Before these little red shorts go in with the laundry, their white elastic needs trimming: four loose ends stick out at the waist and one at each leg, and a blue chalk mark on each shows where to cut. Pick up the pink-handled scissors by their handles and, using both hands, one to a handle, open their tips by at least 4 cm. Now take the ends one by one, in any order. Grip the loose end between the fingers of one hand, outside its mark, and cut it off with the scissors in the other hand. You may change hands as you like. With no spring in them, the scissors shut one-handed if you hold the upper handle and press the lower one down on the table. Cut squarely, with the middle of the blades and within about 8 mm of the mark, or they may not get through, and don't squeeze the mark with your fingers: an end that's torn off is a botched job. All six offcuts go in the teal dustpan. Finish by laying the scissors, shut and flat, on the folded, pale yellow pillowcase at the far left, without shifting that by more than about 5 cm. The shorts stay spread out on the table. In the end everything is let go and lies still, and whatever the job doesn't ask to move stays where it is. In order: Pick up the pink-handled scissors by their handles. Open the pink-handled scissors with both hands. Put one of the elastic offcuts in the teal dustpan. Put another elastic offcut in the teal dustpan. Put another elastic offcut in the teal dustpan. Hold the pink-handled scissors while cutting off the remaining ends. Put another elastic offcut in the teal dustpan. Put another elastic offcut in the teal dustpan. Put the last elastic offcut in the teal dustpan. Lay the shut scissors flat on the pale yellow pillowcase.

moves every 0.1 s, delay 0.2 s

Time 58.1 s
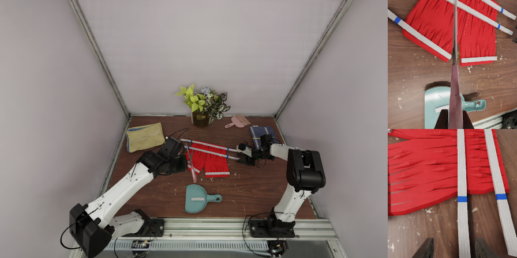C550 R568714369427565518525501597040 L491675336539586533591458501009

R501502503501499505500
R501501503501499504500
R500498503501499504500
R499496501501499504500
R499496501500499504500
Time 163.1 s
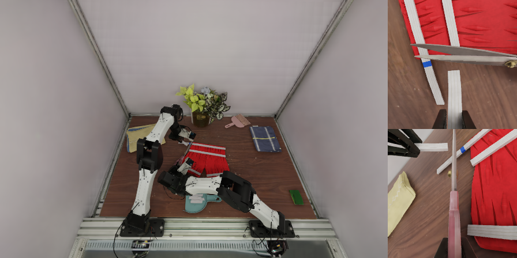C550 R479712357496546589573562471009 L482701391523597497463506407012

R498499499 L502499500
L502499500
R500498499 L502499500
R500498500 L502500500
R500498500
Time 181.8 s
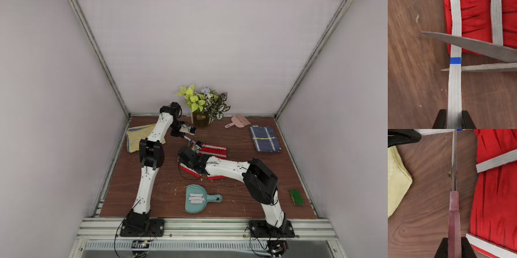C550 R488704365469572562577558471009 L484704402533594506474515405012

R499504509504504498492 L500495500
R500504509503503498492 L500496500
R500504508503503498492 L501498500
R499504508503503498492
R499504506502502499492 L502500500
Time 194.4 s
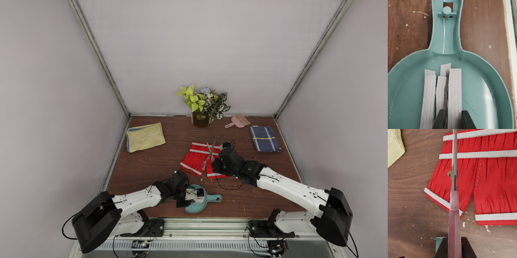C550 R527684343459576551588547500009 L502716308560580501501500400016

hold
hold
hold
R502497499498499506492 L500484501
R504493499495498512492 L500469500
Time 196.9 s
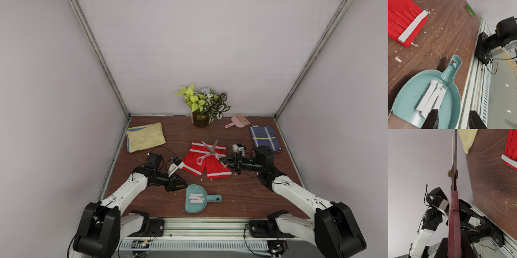C550 R529670340404518521514597479009 L492690319591542495529430435028

R497493506502502503492 L494478510479489484500
R497496504 L494478511479488484500
R497498503 L494480510478488483500
R497499502 L494479510478489483500
R498500501 L493477512479489483500
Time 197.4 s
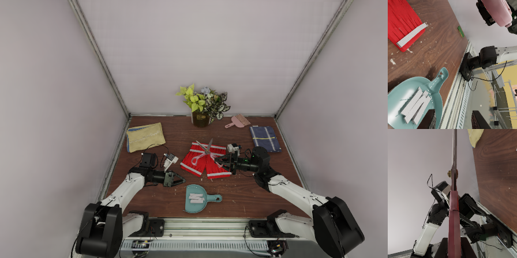C550 R527667341404515522510597480009 L490684323596527502525413458033

L492476514480489484500
L492476514480489484500
L492475515481489484500
L491474516481488484505
L491471517483488485505
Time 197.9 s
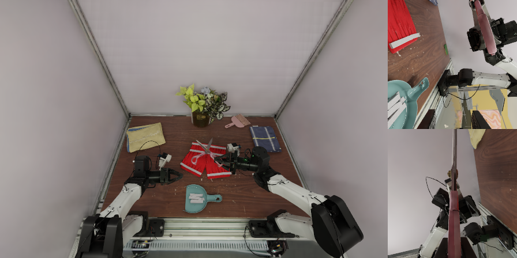C550 R526667341404514522510598480009 L487680327598511514513402487033

L490468518484488485500
L490469518484487486500
L492476515490489490500
L498481513494491493500
L503487513497493495500
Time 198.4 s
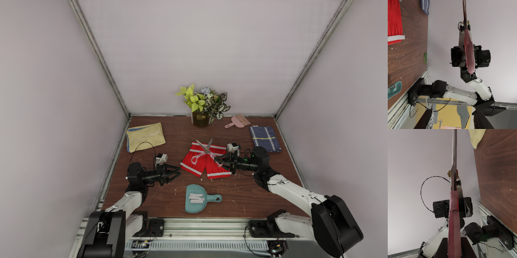C550 R526668341404514522510598480009 L485673330597500524497401512038

L506492513497494496500
L506494513498494497500
L505494513499493498500
L505493514500493498500
L506493514500494498500
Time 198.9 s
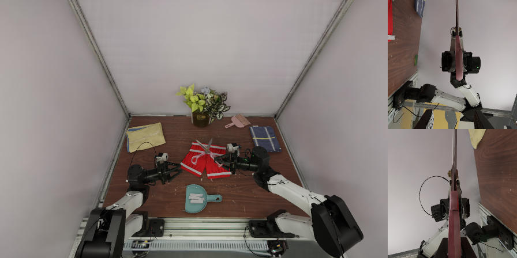C550 R526668341404514522510598480009 L487671332596497528492402518038

L503493514500494499500
L501493513501495499500
L499493512502495499500
L499493510502496499500
L499493510503496500500
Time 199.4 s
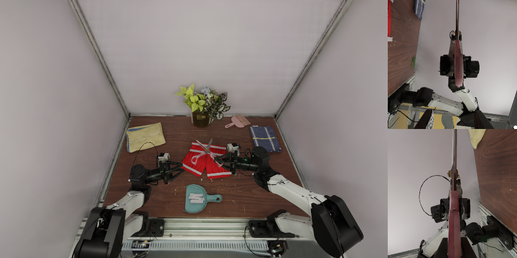C550 R526668341404514522510598480009 L489671333595497530490402520038

L499493509503497500500
L499494508503497500500
L499497505
L500500502
L500500501
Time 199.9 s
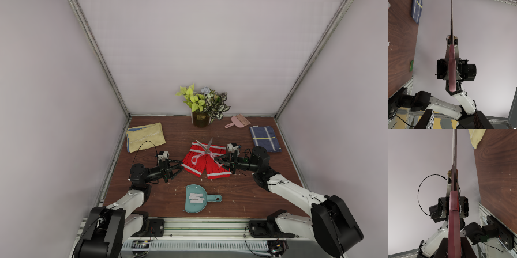C550 R526668341404514522510598480009 L488669336594496533489402518038

hold
hold
hold
L512498502500498501500
L524497504499496501500
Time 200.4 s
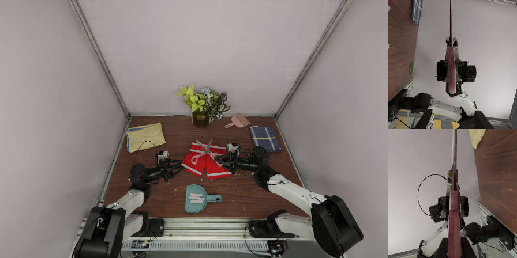C550 R526668341404514522510598480009 L488669336594496534490402517038

L522498504499496501500
L517500509499494501495
L513502514498493501495
L515501513498494501500
L511501509499496501500
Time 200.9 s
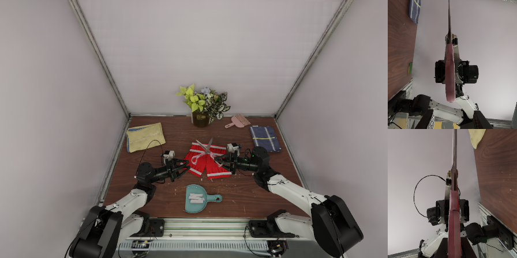C550 R526668341404514522510598480009 L497668336594497535490402517034

L507501509499496501495
L506502508499497501495
L508502507
L509501505
L508500505
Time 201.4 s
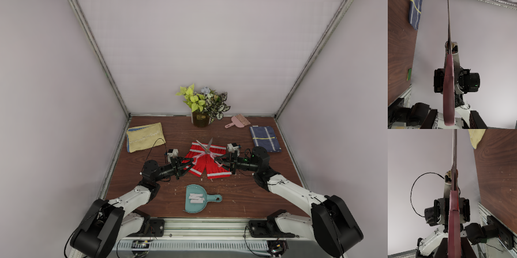C550 R526668341404514522510598480009 L502668339593498537491402517029

L507500505
L506500504
L504500503
L502498501
L501497501
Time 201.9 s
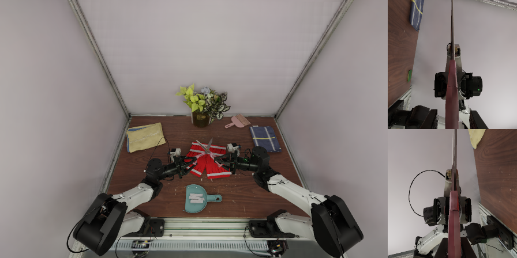C550 R526668341404514522510598480009 L505669341593499538492402519029

L500497500
L500497500
L500498499501500499489
L500498499501500499489
L500498499501500499495
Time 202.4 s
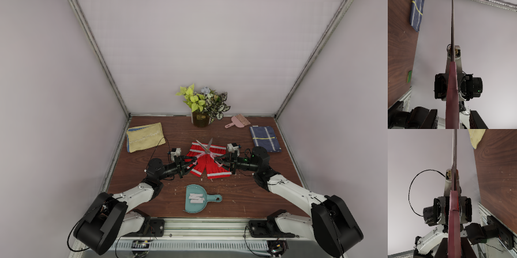C550 R526668341404514522510598480009 L505669341592499538492402519024

hold
hold
hold
L500501499500500500482
L500501499500500500482
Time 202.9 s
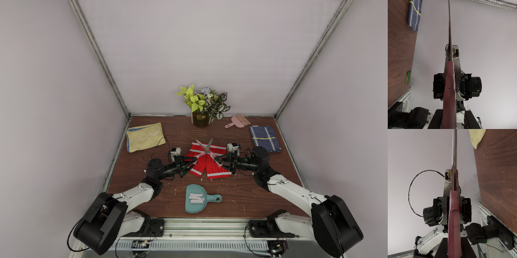C550 R526667341404514522510598480009 L505668341592498538491402517019

R500504499 L500500499500500500492
R501504499 L500500499500500500492
R500504499 L500500499500500500492
R500504499
R500504499
R500504499
R500504499
R500504499
R501503499
R501503499
R500503499
R500503499
R500503499
R501503500
R500502500
R500502500
hold
hold
R500502500
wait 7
R500501500499500500522
R500501500499500500522
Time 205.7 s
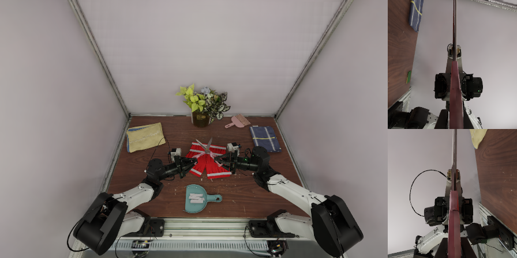C550 R526667341403514522509598481009 L505669341592499538491402518009

R500500500499500500517
R500495501
R500493501
R500493501503500501500
R514491498
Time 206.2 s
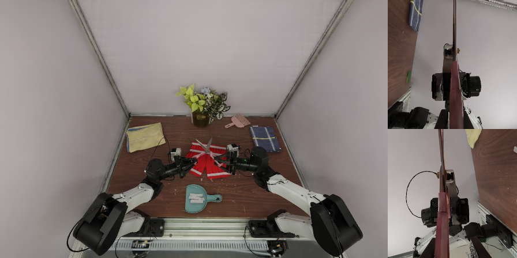C550 R526669341404516522511597478029 L505668341592499538491402518009

R529490494
R541489490
R544493486
R528499485500496499500
R527503483499494499521 L492501507498496504492
R531503482498494499521 L485503514496492508492
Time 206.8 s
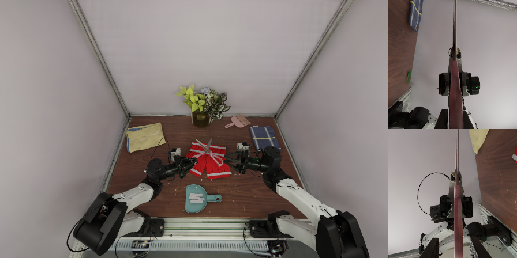C550 R540664341404513527508598481029 L505668341592499538491402518009

R535499483499496500511 L482504516495491509492
R522496485501495500500 L476507523493487513492
R507494487502494501500 L472515526490485516492
R500495490502494501500 L468519528488482519492
R499495494502496501500 L466520528487482519492
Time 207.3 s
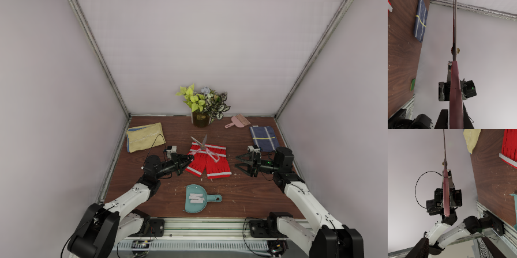C550 R551666337404515525509597478050 L499667346587508548498402519009

R499494496503497501500 L465522526486482520492
R499494497503498500500 L464523526486481520492
R500494498503498500500 L463522525487481520492
R500495499 L463522524487481520492
R500497499 L462522525486481520492
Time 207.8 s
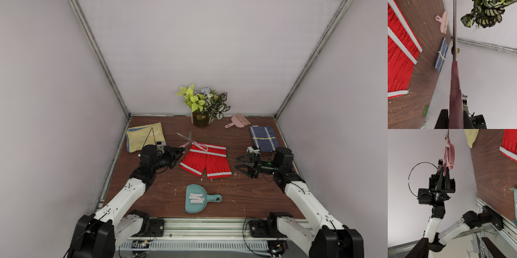C550 R550665336403514522510597479050 L487669357570530565513406530009

L461522524486481521492
L460521524487481520492
L460520523487480520492
L459519523487480520492
L458517522487480520492
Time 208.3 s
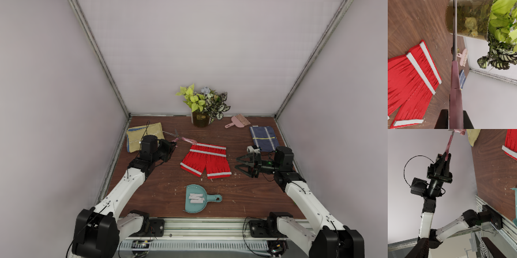C550 R550664336403514521510598481050 L475673368546551573525414545009

L456516522488480520492
L455516521488479521492
L456516520488479521492
L455516519488479521492
L454515518488479521492
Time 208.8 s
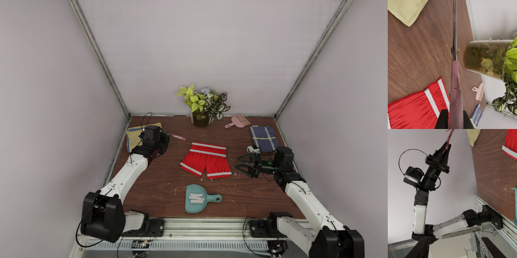C550 R550664336403514521510598481050 L463676379516566573531426560009

L453515518488478521492
L452514517487478521492
L452514516487478521492
L451513514487477521492
L451513512487476521492
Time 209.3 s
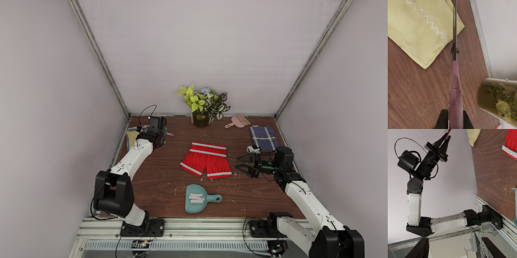C550 R550664336403514521510598481050 L451678390486573567532440573009

L453517508488478519492
L455521505488480518492
L461531499490484514492
L467537498492488511492
L472538498494491508492
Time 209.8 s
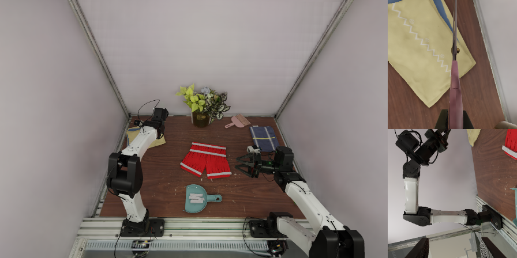C550 R550664336403514521510598481050 L439683399460573555527452584009

L475538500495493506492
L476538502495494505492
L478536503495495505492
L482530499495496504492
L486530497494497504492
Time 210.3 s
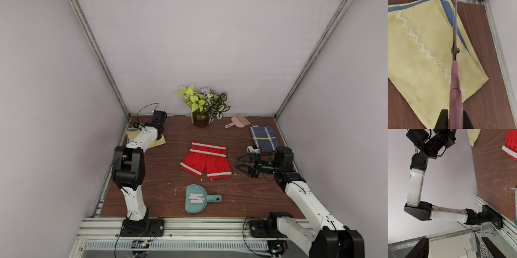C550 R550664336403514521510598481050 L433693403455572553523453585009

L489529495493498504492
L489530494492498504492
L489529492492497504492
L489528491492497504492
L490527490492497504492
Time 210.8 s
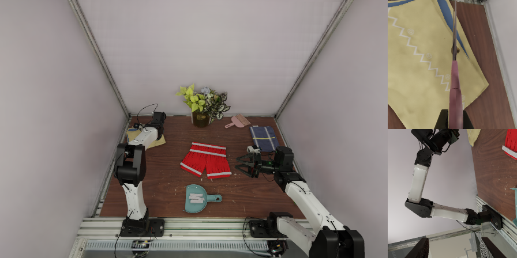C550 R550664336403514521510598481050 L432697407455571554524451584009

L490527490492497504492
L490528490491497504492
L490529490491497504492
L490526489491497504492
L490522488492497504492
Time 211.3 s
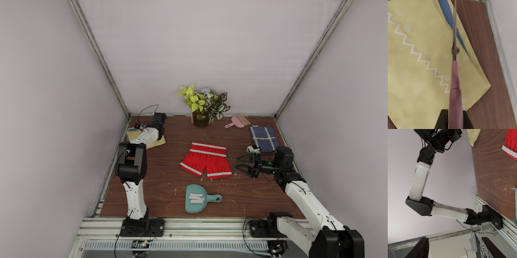C550 R550664336403514521510598481050 L432700408455571554524451584009

L490518488492497503492
L490517488492497503492
L490517487492497503492
L490517487492497503492
L490516488493497503492
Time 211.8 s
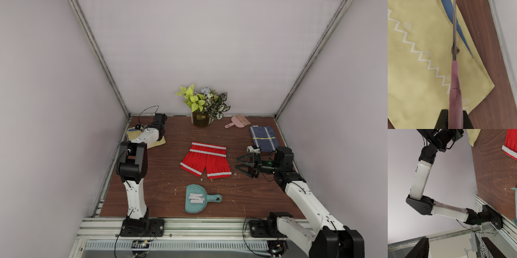C550 R550664336403514521510598480050 L432702408455571553524452584009

L492513489494498503492
L494508491495498502492
L497505493497499502492
L499503496
L500501498
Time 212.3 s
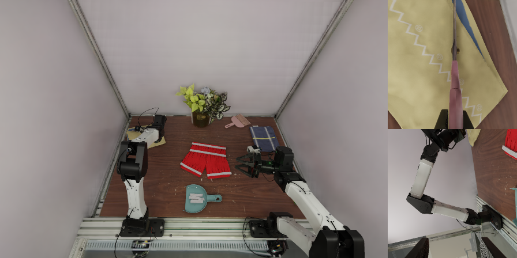C550 R550664336403514521510598480050 L430705406452573548523458588009

hold
hold
hold
L502503502
L504507504
L505509505
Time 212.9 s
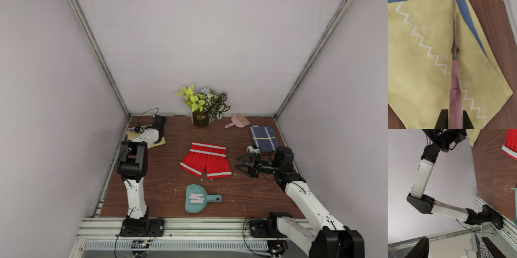C550 R550664336403514521510598480050 L429706405451573547523459588009

L506510506
L508507505
L509505505
L509504505502501498514
L508503505502501498512
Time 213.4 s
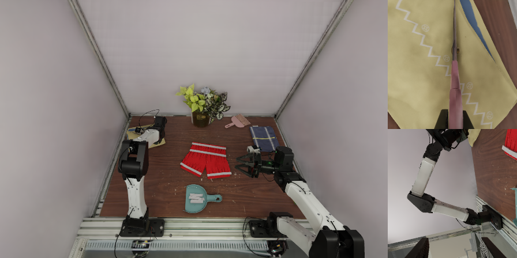C550 R550664336403514521510598480050 L429709405449573546523460589009

L508503504501501497510
L508502504
L508502504
L508502504
L507501503501501498511
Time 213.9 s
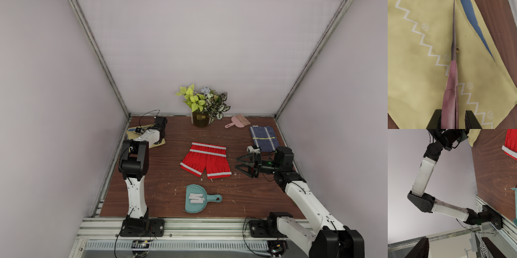C550 R550664336403514521510598480050 L429709405449573546523460589021

L506499501502501498511
L504498499502501498517
L501499497501501498512
L499500492501501498510
L498498489
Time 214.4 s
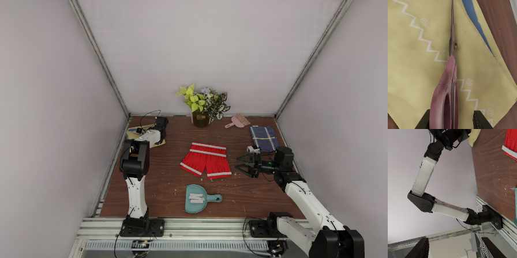C550 R550664336403514521510598480050 L430711405450573546523459589042

L498496486
L497488486504501499500
L497480488506501499500
L496475489506501499500
L496468489505501499509
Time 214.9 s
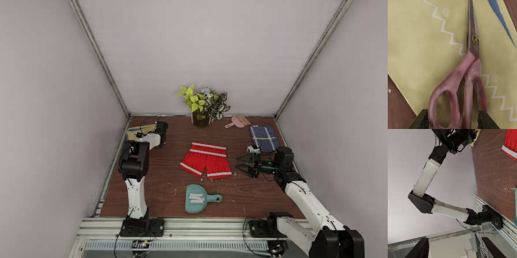C550 R550664336403514521510598480050 L430715398450575544523463590046

L494464487504501499509
L493456485503501499510
L492452481501501499506
L491449479499501500509
L491449477498501500506
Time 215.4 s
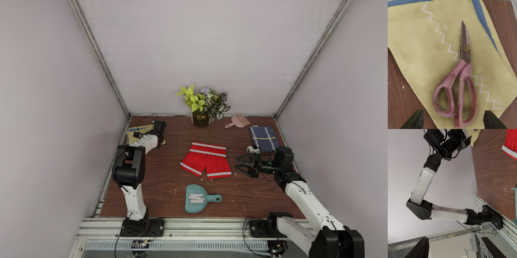C550 R550664336403514521510598480050 L430703395451572549523457587059

L493462483
L494475489
L495487493
L496492495
L496490497
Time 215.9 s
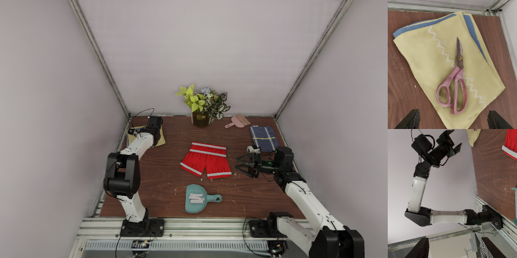C550 R550664336403514521510598480050 L428692390451573548523458588065

L496490498
L497489499
L498489500
L500491501
L500496501
